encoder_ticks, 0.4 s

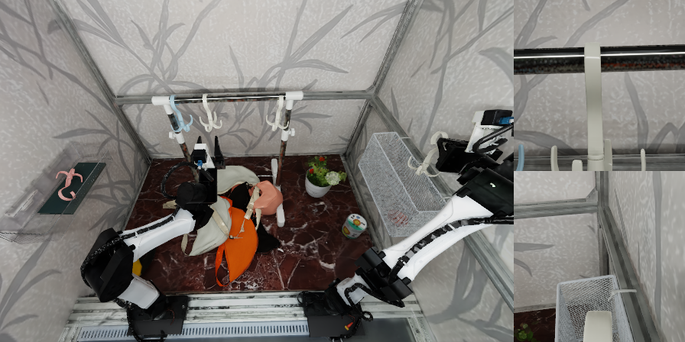R joints -61 89 127 -60 -52 -16, 278 -537 526, 97 -12 -22, -13 -99 -3, 12. L joints -40 91 60 68 -34 24, 390 99 452, 86 1 52, 1 -100 -1, 45. Camera -116 -52 897, 65 0 -76, -2 -100 -1
1352,3064,3496,1362,1453,1863,12,1595,3080,2732,2826,1661,2320,45

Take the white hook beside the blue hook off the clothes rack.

1372,3069,3478,1339,1486,1829,0,1610,3088,2792,2767,1673,2309,31
